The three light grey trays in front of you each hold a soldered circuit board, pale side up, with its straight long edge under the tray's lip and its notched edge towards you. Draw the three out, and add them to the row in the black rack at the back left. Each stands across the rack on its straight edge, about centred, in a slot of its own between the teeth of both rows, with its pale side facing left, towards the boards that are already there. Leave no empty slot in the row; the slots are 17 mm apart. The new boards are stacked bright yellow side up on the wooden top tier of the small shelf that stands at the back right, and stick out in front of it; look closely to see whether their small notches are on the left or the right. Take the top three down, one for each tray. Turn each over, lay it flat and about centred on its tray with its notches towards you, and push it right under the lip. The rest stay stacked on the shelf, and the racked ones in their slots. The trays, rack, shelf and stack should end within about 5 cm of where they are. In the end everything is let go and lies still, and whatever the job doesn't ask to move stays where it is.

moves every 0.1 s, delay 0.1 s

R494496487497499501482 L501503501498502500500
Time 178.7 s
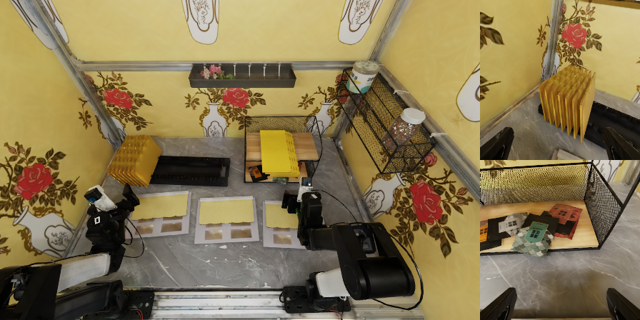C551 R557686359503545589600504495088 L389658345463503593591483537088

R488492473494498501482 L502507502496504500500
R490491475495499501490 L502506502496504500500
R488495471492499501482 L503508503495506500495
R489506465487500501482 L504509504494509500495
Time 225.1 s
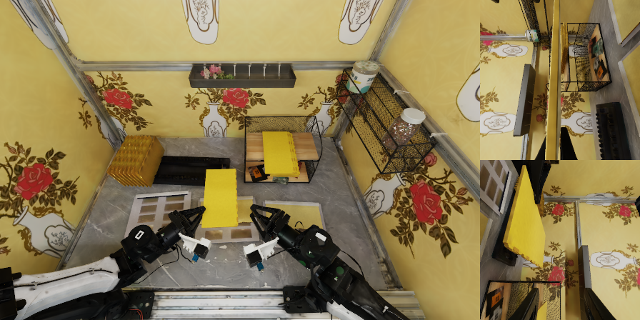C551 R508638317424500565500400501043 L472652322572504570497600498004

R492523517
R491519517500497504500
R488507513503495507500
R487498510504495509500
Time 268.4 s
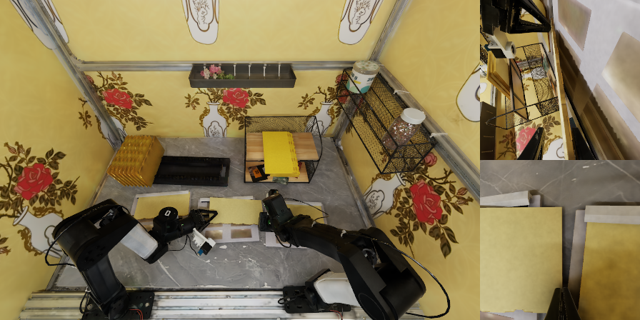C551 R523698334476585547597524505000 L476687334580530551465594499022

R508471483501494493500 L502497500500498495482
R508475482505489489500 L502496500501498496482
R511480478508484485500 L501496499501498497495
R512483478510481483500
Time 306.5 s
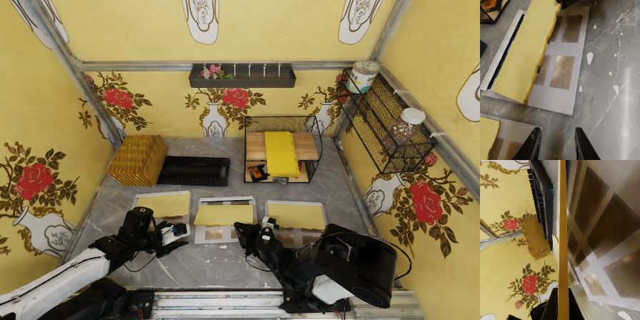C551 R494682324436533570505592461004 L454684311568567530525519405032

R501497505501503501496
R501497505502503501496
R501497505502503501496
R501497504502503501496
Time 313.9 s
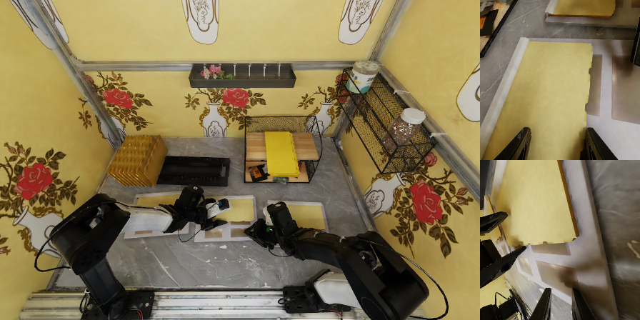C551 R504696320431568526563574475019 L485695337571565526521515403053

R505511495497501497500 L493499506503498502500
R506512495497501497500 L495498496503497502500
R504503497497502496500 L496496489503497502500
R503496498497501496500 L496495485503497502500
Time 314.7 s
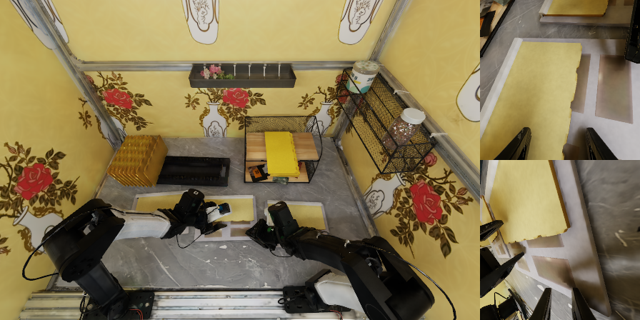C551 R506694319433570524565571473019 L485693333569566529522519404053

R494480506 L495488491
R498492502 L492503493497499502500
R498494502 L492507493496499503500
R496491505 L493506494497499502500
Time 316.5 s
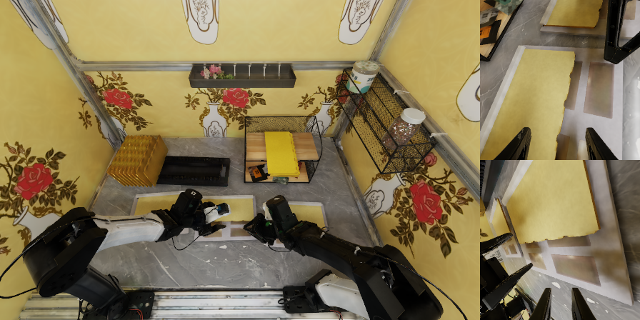C551 R504688321433570526564572473019 L484688330569566530524518405053

hold
R514499498499499495500 L510497503499495498500
R528497496499498490500 L520495505499489496500
R541496493499496486494 L531492508498484494500
R546497487498493483494 L538490513498480492500
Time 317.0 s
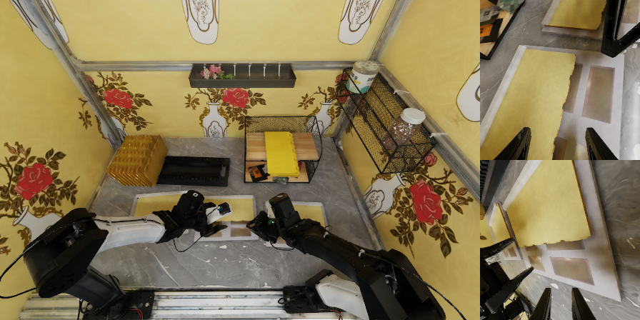C551 R508686323436571528566570473018 L487688329568566532528517406053

R537504482496492485500 L529493516499482493500
R538508477494491484500 L526494517499480493506
R541508476494491483500 L526495517498479493506
R540504479495492484500 L527495515498481494500
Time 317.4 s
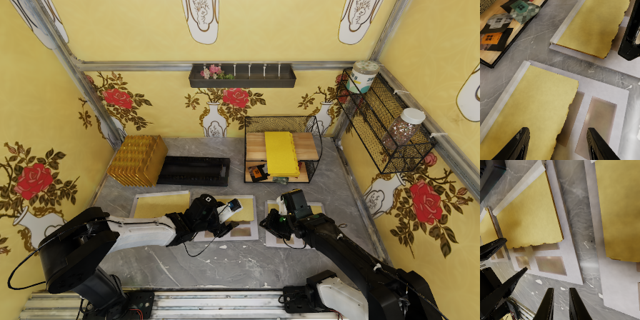C551 R520685323445579527575561476014 L496686331566563541544513411057

R541502480496491484494 L529494515499481493500
R544504478495491483494 L527496516499480493500
R541505478494491484500 L525499514499481494500
R542506478494490484500 L526500514498481494500
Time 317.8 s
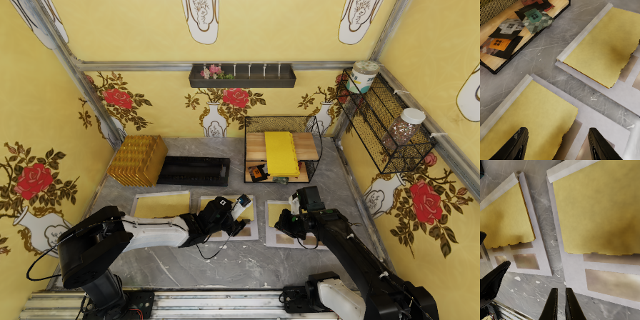C551 R533684321456586526584550477007 L506684334562560551558508419059

R542507478495490483500 L527500514498480493500
R539507479495490485500 L525501513498481494500
R540509478494490484500 L524506511497480495505
R541509480494490484500 L523510511497479496505
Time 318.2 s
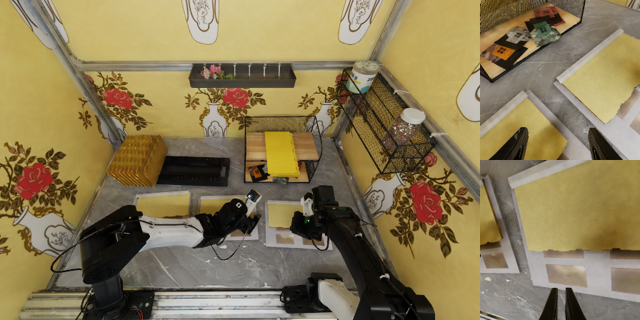C551 R547685319469592524591536480007 L515682337558556559571502430060

R538509481494490485500 L520511511497481497500
R538510481494490485500 L520513510497480497500
R537511482494490486500 L518513510497480497500
R535510483494491487500 L518513509497481498500
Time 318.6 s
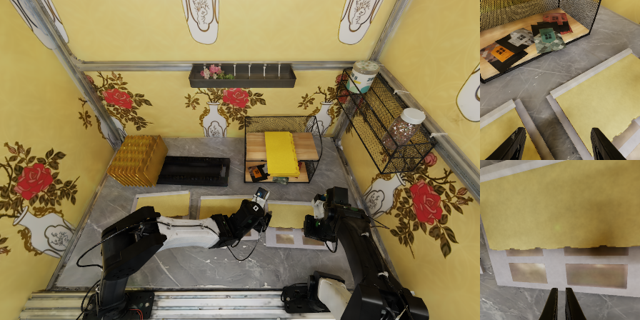C551 R560687317482596522596522484007 L524682340551554567582495443063

R523509484494492491500 L510513506498486500500
R518508486495492492493 L506514505498488501500
R515508487495493493493 L504515505498489501500
R515508488495494494500 L507515505498490501500
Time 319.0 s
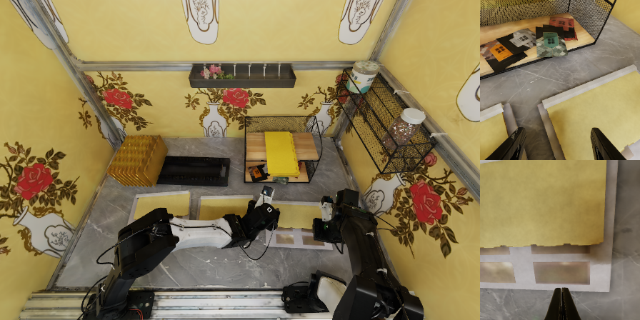C551 R569688316492598520599511488000 L529682342544553572588490453063

R513509488495495495500 L507515503499491502500
R510509488495496496500 L505514501499492502500
R508509488495496497500 L504514501499493503500
R506509488495497498500 L503514501499494503500
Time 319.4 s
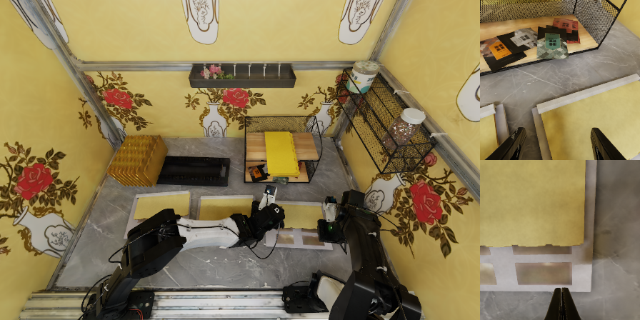C551 R574689315497598521599505491000 L532682343540553574591487460063

R505510487495497498500 L503514502500494503500
R505510487495497498500 L503515502500494503500
R502510487495497499500 L502515501500495503500
R499510487494498501500 L501514500500496504500
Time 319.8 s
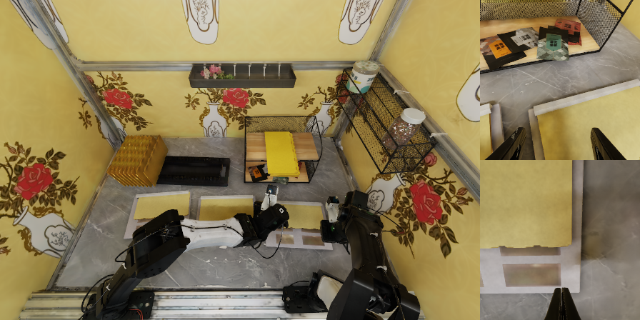C551 R577689315501598521600501492000 L534683344538553576592485464063

R496509487494498502500 L499513500500497504500
R495510487494499502500 L499512500500498504500
R495509487494499502500 L499512500500498504500
R495509487495499502500 L499512500501499504500
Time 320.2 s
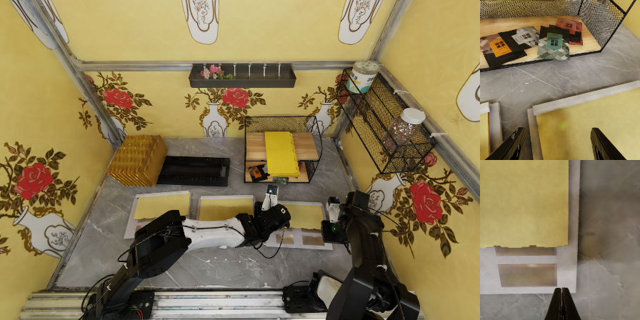C551 R578689315502598521600500493000 L534683344537554576593485466063

R495507489495499502500 L499511500501499504500
R496505491496499502500 L499508499
R497502494497500501500 L499503500
R498502496
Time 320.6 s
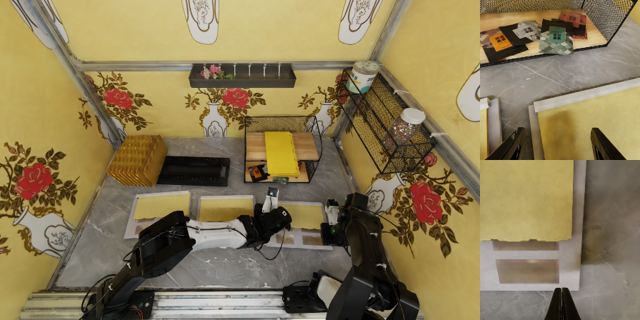C551 R577691313501598518600500494000 L534686344534555576594489467063

R498501497 L501497501
R499501498 L501497501
L501498501
hold
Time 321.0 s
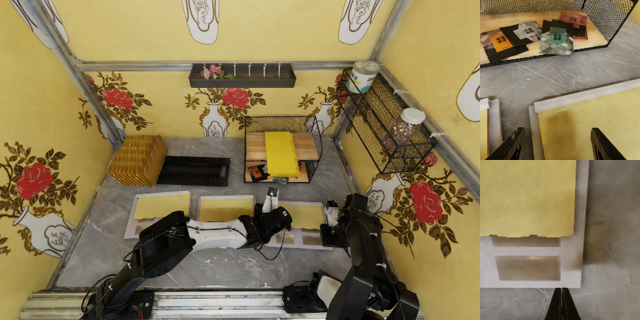C551 R577691312500599516600501494000 L534686344534554577594489467063

hold
hold
R503505501501500500500 L502504505500500499500
R506511502502499499500 L505508509501500498500
R507514503503499499500 L505513510
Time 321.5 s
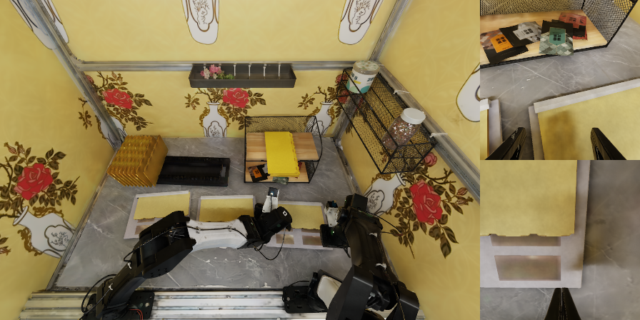C551 R577692311500599515600501494000 L534686344534554577594489467063

R509513506504498498500 L504516508
R508509509505498498500 L502515508
R507506510505498498500 L501512508
R505504509504498498500 L501510508
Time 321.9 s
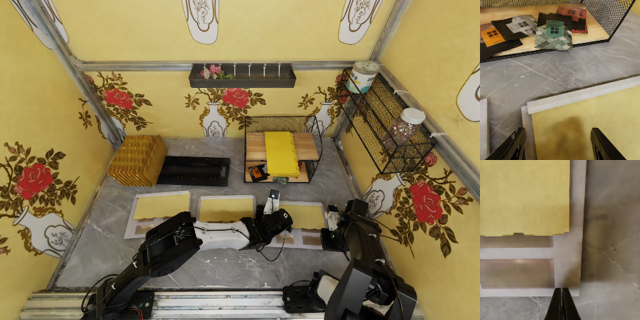C551 R579697310501599515600500493000 L536691345534554577594490466063

R504504508504498499500 L500509507
R503504507503498499500 L500510506
R502505506503498499500 L500511506
R502506507503498499500 L499513505
